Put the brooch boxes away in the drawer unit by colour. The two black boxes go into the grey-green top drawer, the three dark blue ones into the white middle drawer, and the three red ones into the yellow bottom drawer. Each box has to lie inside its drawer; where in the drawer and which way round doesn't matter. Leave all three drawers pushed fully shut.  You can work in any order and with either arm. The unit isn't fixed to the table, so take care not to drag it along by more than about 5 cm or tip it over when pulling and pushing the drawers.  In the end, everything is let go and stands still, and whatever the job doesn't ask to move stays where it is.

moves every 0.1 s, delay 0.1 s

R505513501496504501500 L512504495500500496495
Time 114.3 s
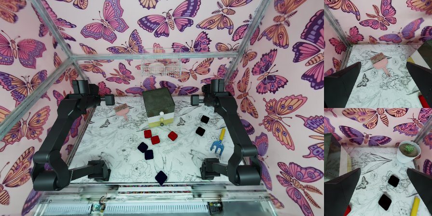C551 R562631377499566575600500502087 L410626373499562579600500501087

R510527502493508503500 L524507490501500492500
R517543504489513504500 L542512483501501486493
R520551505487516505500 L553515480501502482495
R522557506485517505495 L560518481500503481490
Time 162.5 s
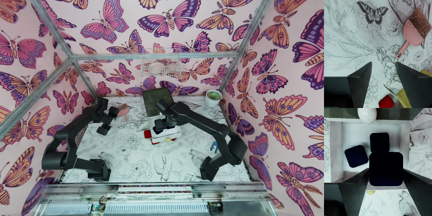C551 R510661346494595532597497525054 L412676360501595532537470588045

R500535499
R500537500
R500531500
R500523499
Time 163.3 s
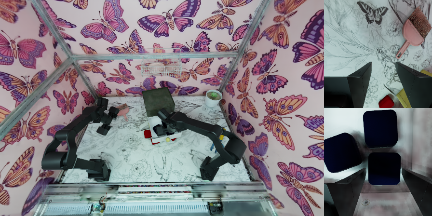C551 R511677346494595531597498524064 L412676360501595532537470588045

hold
hold
hold
R500487500
R500474500
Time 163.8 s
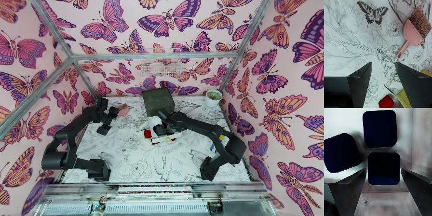C551 R511677346494595531597499524065 L412676360501595532537470588045

R501460498501500501500
R502454495502500501500
R506466481506499506500
R511482467509498511500
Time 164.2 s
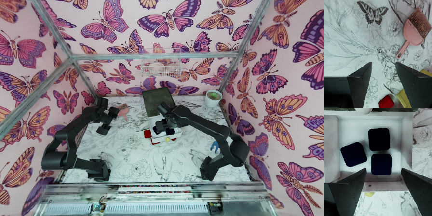C551 R512660343490593535597501525065 L412676360501595532537470588045

R512496460511498516492
R512502459512497519492
R506510465512498523495
R500514472511498526500
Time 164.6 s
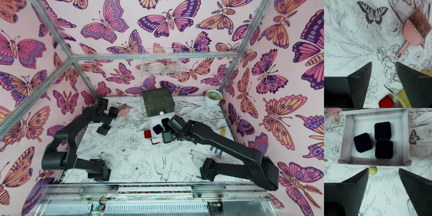C551 R516660329470583546594518529054 L412676360501595532537470588045

R488523489509501527494
R479530502508504526500
R477530510504504516500
R479523512501501507500
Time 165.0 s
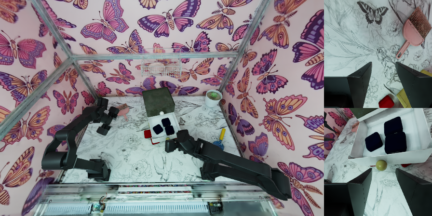C551 R511669326446562557584545530046 L412676360501595532537470588045

R485514517500500501500
R489510520
R491504527500501500500
R491501534
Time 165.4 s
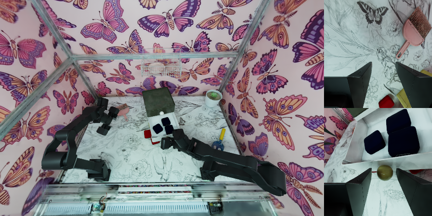C551 R505675334445560557583548529045 L412676360501595532537470588045

R490500542
R489499547
R489500548
R489500548500499500500
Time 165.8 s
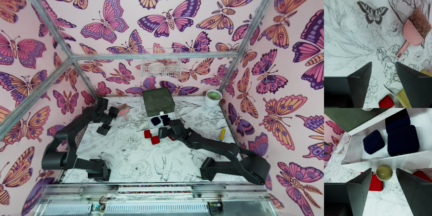C551 R501675349445560557583549529045 L412676360501595532537470588045

R490500543
R492501537
R494501527
R495499521
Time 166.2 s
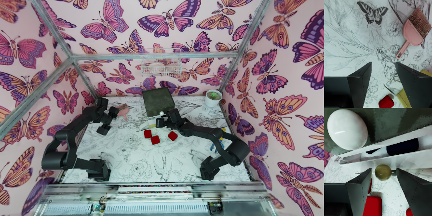C551 R497676365444561557582549528045 L412676360501595532537470588045

R497500510
R499500503
hold
hold
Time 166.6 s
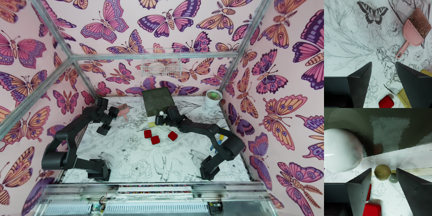C551 R496676369444561557582549529045 L412676360501595532537470588045

hold
R507495490
R514488480
R511490470496499495506
R505495464492499491506
R487507460487498480516
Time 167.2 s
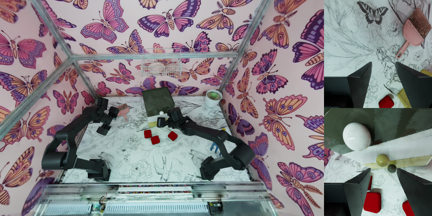C551 R500672358448567553585545528052 L412676360501595532537470588045

R474519458484497471513
R470521461488495468516
R475520466493495470507
R480514476497496478510
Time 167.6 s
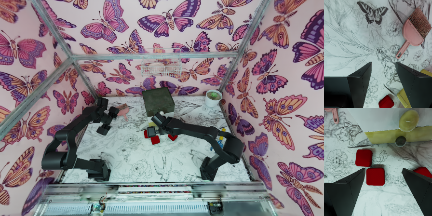C551 R491679344474588539595516528073 L412676360501595532537470588045

R486510483500496483500
R494504493501498492500
R499501498
hold
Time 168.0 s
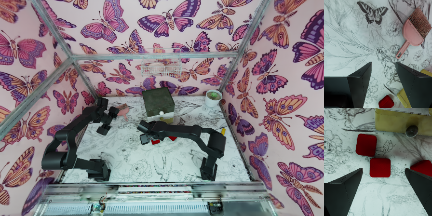C551 R486682339490592537595498532079 L412676360501595532537470588045

hold
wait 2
R498512501
R495525501500501500500
R496534500
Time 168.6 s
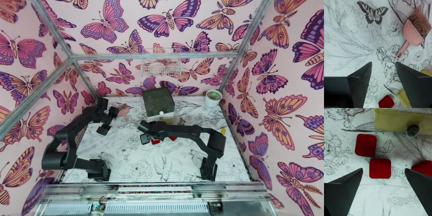C551 R486687339490592538595498532079 L412676360501595532537470588045

R498536500
R500527499
R500516500
R500507500500500500460
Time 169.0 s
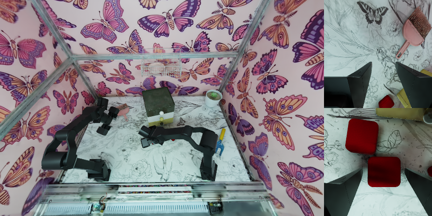C551 R485697339490592538595498531079 L412676360501595532537470588045

R500504500500500500460
R500501500499500500460
R500500500500501500460
R500500500500500499460
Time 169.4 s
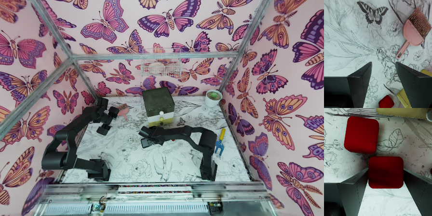C551 R485698339490592538595498531056 L412676360501595532537470588045

R500501500500500500460
hold
hold
hold
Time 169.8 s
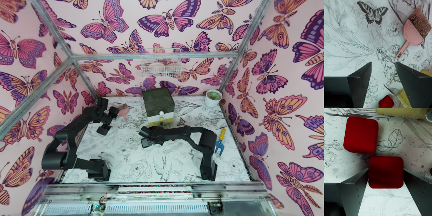C551 R485698339490592538595498531056 L412676360501595532537470588045

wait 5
R500485499
R501471499500499499490
R500466489498484498490
R501470479495470496490
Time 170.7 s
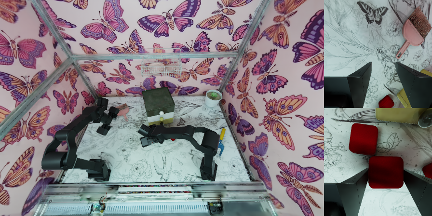C551 R486690338489593536593497536056 L412676360501595532537470588045

R499483471495459497490
R499494469496457498490
R500502469497456499490
R500502468498455501490
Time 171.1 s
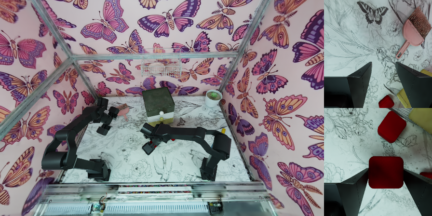C551 R486686327477595520563498578056 L412676360501595532537470588045

R500504469500455504490
R500505469501455506490
R500517475502464506490
R500526481502472506490
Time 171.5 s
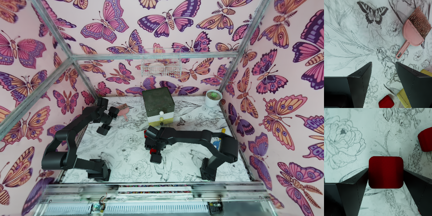C551 R486689314464593498499502600056 L412676360501595532537470588045

R500524490501486503490
R500516497501496501490
R500508500501500500520
R500503500500500500520
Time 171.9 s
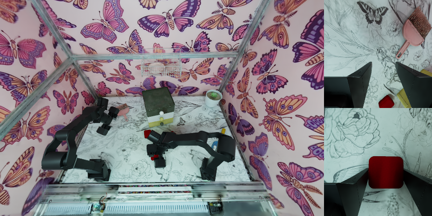C551 R486697311462593495489501599056 L412676360501595532537470588045

R500500500500500500519
hold
hold
hold
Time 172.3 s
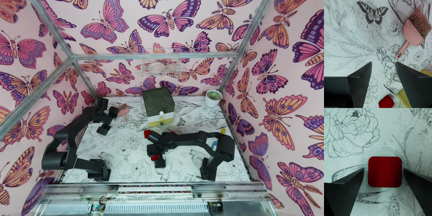C551 R486697311463593495488501599074 L412676360501595532537470588045

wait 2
R500485501
R500472501
R508467510500506500500
R517471518500512500500
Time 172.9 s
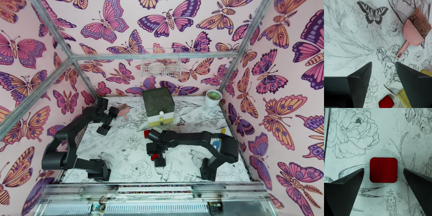C551 R486690312463593495489501599074 L412676360501595532537470588045

R530481534500524500500
R540492544500532500500
R545497549500536500500
R546497548500536499500
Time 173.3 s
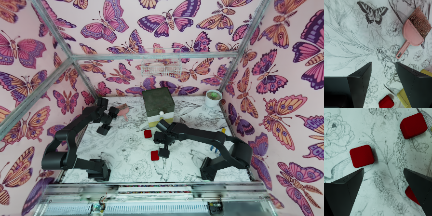C551 R501683329464593511530500595074 L412676360501595532537470588045

R540497543500532500500
R536498538500528500500
R526498528500520501500
R519498521501515501500
